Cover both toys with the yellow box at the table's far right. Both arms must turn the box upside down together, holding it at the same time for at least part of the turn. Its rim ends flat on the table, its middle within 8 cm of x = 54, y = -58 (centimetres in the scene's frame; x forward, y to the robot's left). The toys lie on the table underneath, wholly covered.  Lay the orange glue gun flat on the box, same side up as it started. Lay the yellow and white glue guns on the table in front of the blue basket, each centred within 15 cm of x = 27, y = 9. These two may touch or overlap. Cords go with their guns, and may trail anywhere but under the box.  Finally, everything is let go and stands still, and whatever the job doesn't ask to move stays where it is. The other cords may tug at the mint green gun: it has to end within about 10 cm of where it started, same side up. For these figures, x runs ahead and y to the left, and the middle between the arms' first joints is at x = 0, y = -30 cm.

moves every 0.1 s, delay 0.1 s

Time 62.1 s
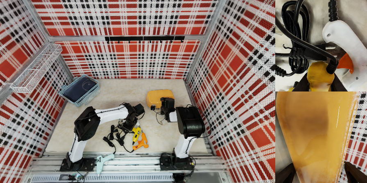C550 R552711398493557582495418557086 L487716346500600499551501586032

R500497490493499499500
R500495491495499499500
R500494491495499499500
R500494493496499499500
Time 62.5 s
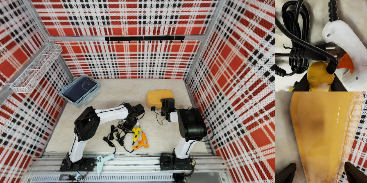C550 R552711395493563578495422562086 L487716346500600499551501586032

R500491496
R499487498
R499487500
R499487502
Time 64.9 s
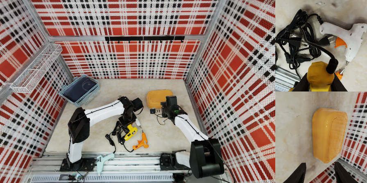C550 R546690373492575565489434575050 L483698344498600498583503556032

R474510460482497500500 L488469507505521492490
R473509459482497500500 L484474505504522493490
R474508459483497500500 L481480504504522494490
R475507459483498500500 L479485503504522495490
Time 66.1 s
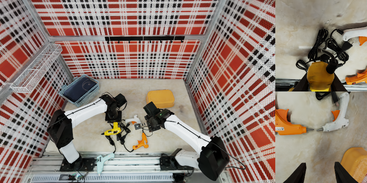C550 R517692341481595527471469590050 L460696348501600499600499503032

R475510455481496499500 L473498501502523498490
R476509455481496499500 L472498502502524498490
R477509455481495498500 L471498503503525497490
R480508461483496498500 L475497503503523497490
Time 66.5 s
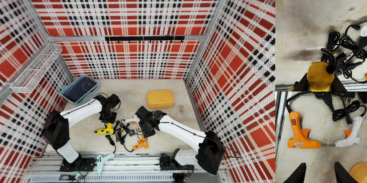C550 R508693329479597512464481591050 L450699348499600497599500484032

R481508463484496497500 L472497505504525497490
R483508463485496497500 L470498508504528497490
R486508467486496497500 L464500511504531497490
R489508472488497497500 L463500514504533498490
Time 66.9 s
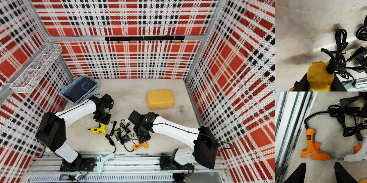C550 R500694320479598500457491590050 L440701349499600496593499464032

R496507481491499496500 L464500517505534497490
R499505487493500497500 L464499519505535497490
R502504490494501497500 L463500521505534498490
R503504491494501497500 L464500523505535498490
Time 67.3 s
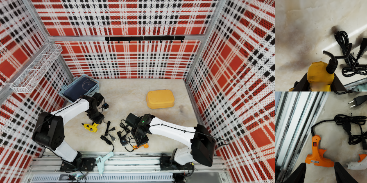C550 R498695316480598495454495589050 L427704353500600496580498441032

R503504492495501497500 L465503525504535498490
R503504492495500497500 L464505526503535499490
R503504493496500497500 L464504529504531499490
R502503495497500498500 L466503529506527500490
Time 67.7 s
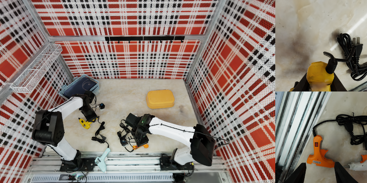C550 R498695315481598493455498589050 L415706359502600495561495421031

R501502497 L473501525506521501490
L477504522506516502490
L479506520506512503490
L480507519505509503490
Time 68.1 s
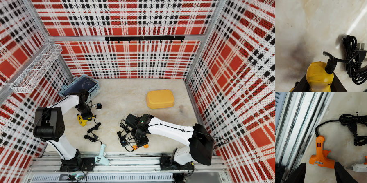C550 R498696314482598491455500589050 L408708363504600496547494412031

L481510516505506504490
L482512514504505505490
L482514512504504506490
L483513511504503507490
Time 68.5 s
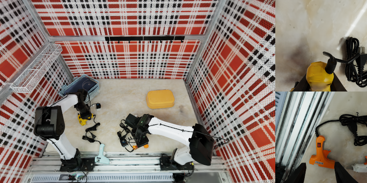C550 R498696314482598491455500589050 L407709365508600496543493410031

L482515509503503508490
L482518508503503508490
L482518508503503509490
L482520506502503509490
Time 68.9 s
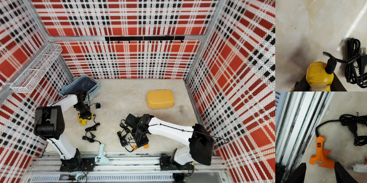C550 R498696314482598491455500589050 L407710365509600497543493410031

L482521504501503509490
L482521504501503509490
L482521504501503509490
L482520503501503510490
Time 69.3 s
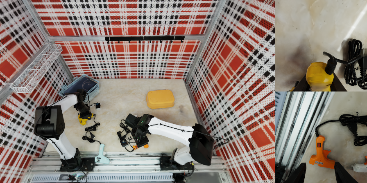C550 R498696314482598491455500589050 L407710366510599497543493410031

L483520503501503510490
L483519502500503510490
L483519502500503510490
L483518501500503510490
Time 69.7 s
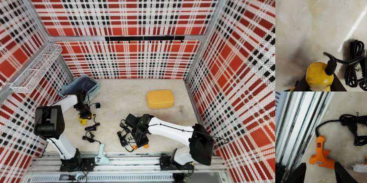C550 R498696314482598491455500589050 L407710366510599498543494410031

L483518501500503510490
L483517500499503510490
L483516499499503509490
L483515499499503509490
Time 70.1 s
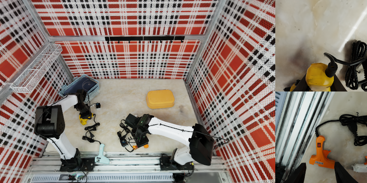C550 R498696314482598491455500589050 L407711367510600499543495410031

L484515498499503509490
L484515498499503509490
L484515498499503509490
L484515498499503509490
L484515498499503509490
L484515498499503509490
L484515498499503509490
L484515498499503509490
L484515498499503509490
L500500500500500500490
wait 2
L499501502
R495504503501501502500 L497502501500499503490
R489509506503502505500 L495502500498498505490
R489520506503503505500 L495504500497498509490
R491528504502504505500 L494505500496498512490
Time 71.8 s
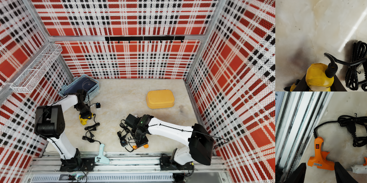C550 R497698314480598492456499590050 L406711367509600499545495411031

R495532502501503502500 L496506500495499513490
R496530501501503502500 L496508500495500513490
R495521501 L494508499496500512490
R496517501501502502500 L494510498496500512490
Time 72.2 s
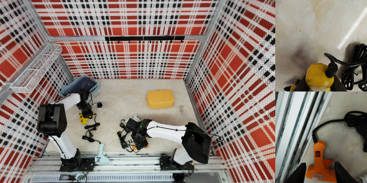C550 R498708314481598492458499591050 L408711368503600496546495411031

R495514501 L494510497495501511490
R496512501500501501500 L495506497496500509490
R498511500 L498501499497500507490
R498509501500501500500 L500499500498499504490
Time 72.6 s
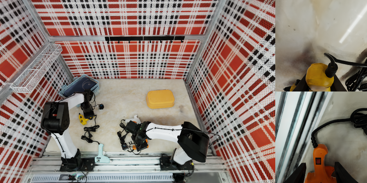C550 R498713313481598492458499591050 L407715368491599492544496410031

R499508500 L502499500498499503490
R500509499 L502499501498499502490
R500509499 L504500502498500502490
R500508499499500499500 L504499502
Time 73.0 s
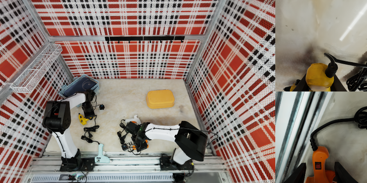C550 R498716313481598492458499591050 L406716368487599490544496410031

R500507500 L504498501
R500504500 L503497501
L503497501
L503497501
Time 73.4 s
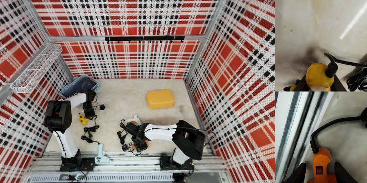C550 R498718313482598491458501591050 L406716368486598489544496410031

L504497501
L503497501
L503497501
L502497501
L502498501
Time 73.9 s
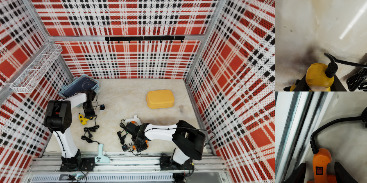C550 R498718313482598491458500591050 L407716368486598488544496410031

L501498501
L501499501
hold
hold
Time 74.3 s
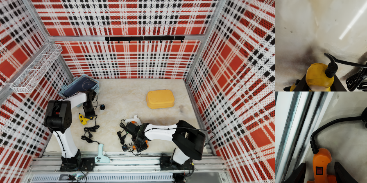C550 R498718313482598491458500591050 L407715368486598488544495410031

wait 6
R499499500500500500460
R499499500500500500460
R499499500500500500468
R500499500500500500474
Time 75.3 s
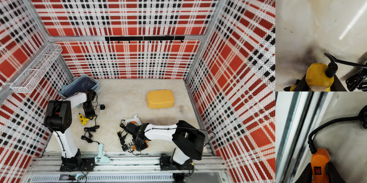C550 R498718313482598491458501591026 L407715368486598488544495410031

R500499500500500500474
R500499500500500500474
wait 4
R506494497498501497490 L500499501501500500526
R513488493497502494490 L500499501501500500526
R514474493496502493490 L500499501501500500523
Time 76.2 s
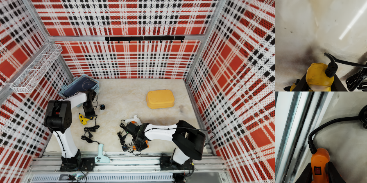C550 R499718312483598491459502591026 L407715368486598488544495410044

R512460495497503494490
R508462498498503496490
R506461502499504498490
R506462504500504498490
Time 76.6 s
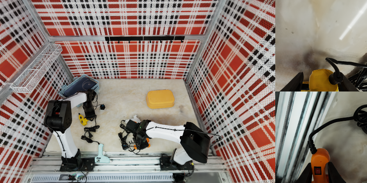C550 R500708312486598489460504592026 L407716368486598489544496410056

R503457508500504500490
R501467507501504501490
R502467509501505501490
R503466510501505500490
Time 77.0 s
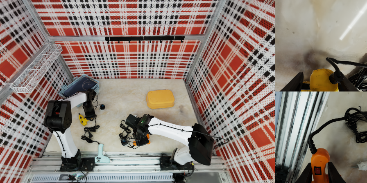C550 R500697314484598491463503593026 L407715368486598489544496410056

R501458515501506502490
R500466513502505502490
R500468514502505502490
R500468516502505502490
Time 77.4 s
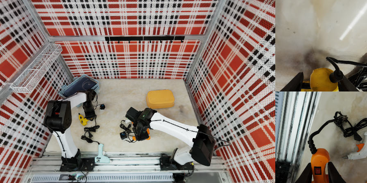C550 R499686319481598493468501595026 L407715368486599489544496410056

R497461522503506504490
R497470519502505503490
R496477521502504502490
R495480525502504502490
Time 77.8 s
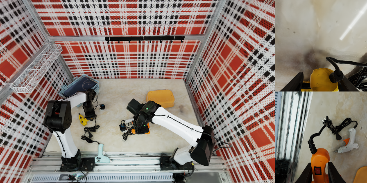C550 R498675325476597498474496597026 L407715368486599489544496410056

R492475534504505504490
R492479528504503505490
R492483530504503505490
R492486533504503504490
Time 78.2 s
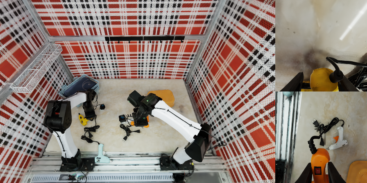C550 R497669334473596502481492598026 L407715368486599489544496410056

R490484542505504505490
R491487535505503505490
R492490535505503505490
R492492539505504505490
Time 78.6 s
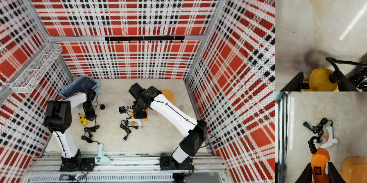C550 R496665344470595507487489598026 L407715368486598489544496410056

R490492547506505505490
R491494540506504504490
R491495541506503505490
R491496544506504505490
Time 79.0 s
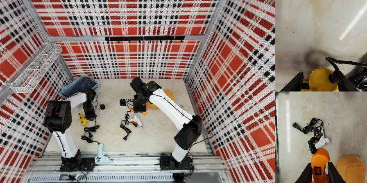C550 R495664355469594511493487599026 L407715368486598489544496410056

R491496552507505505490
R492497542506504504490
R492497541506504504490
R492495543507504504490
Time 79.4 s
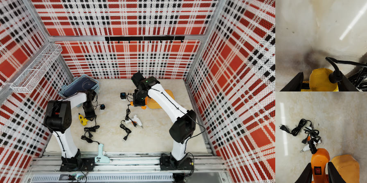C550 R495665366468594515499484599026 L407715368486598489544496410056

R492495551507505505490
R493498556507507505490 L500498497499500500500
R494499556507507504490 L500495495497500500500
R492499556507507504490 L500493493496500500500
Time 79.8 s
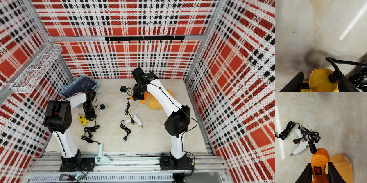C550 R494665379466592520505481598026 L407715368486598489544496410056

R493498540506505504490 L499493494497499500500
R494499538506505504490 L500486495497499500500
R494499540507505505490 L501479495497499500500
R491498551509506506490 L501473495496500500500
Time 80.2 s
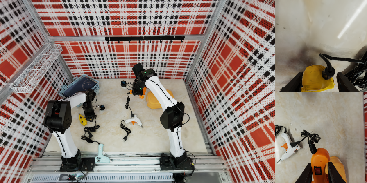C550 R492665391465590525511477597026 L407714366486598485545493411056

R492500543508506505490 L501476495
R494507542507506505490 L505473496498499500500
R495512542506506505490 L508470497
R495515549507507505490 L512464500500497499500
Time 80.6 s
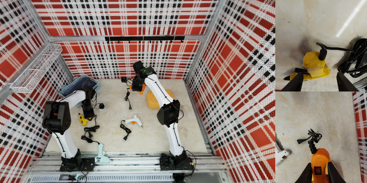C550 R491667402464588530516474595026 L408707365486598483545491411056

R503524545503508503490 L520465505503497498500
R511531535499508501490 L528469506505497497500
R516533526496507499490 L533474508506498496500
R524527515494507498490 L538483504504499496500
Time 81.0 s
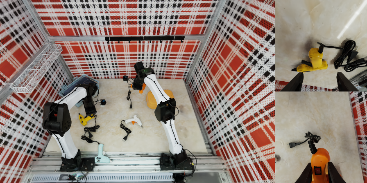C550 R494676412466588532523475594026 L414698368486598488545496411056

R530523506492507497490 L540490500503499496500
R537521498489507495490 L542495497501500496500
R529517497491505496490 L531496497501499496500
R530518495490505496490 L532496498501499496500
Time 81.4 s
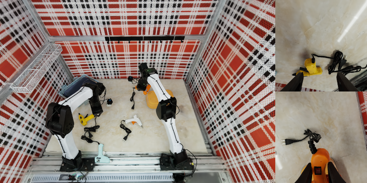C550 R503682414471592526529482594026 L427696367488599492542498409056

R532521496490505495490 L536498498501500496500
R536524496489506495490 L542498499501500496500
R534525499490505495490 L548500499501501496500
R533525502491505495490 L548503499500501496500
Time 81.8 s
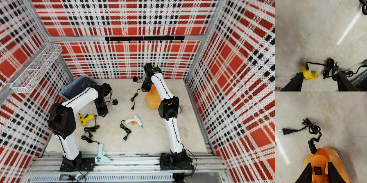C550 R513685412475595520535490593026 L438694366491599495540499408056

R529524504493504496490 L544507498499500497500
R522523503495502496490 L544508497499501498500
R518522500495501496490 L545507497499501498500
R515523500496501497490 L545506499500501497500
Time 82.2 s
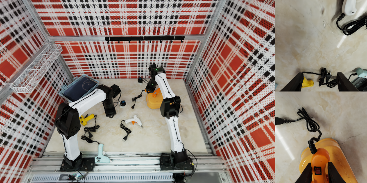C550 R522691413478597514539496592026 L452695364493600497536500407056

R512522500497500497490 L545507498499501497500
R510521500497500497490 L543508498499501498500
R508511503 L540508499499501498500
R506506505 L535508498498501499500
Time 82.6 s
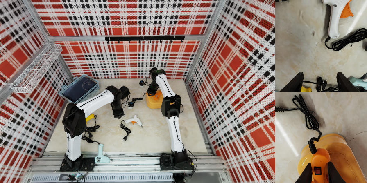C550 R525698411480598507540502592026 L466695363496600499532501405056

R505507504 L528507498498500499500
R505501505503500498490 L522507499498500499500
R504497505503499498490 L518508499
R504497504502499498490 L514508500
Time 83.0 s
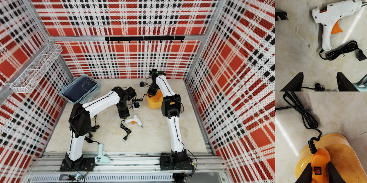C550 R525701410480598506540503591026 L475695362497600500530501405056

R505498504 L513508501498500500500
R505499503 L512508501
R505501502 L512507501498501500500
R505501502 L513508501
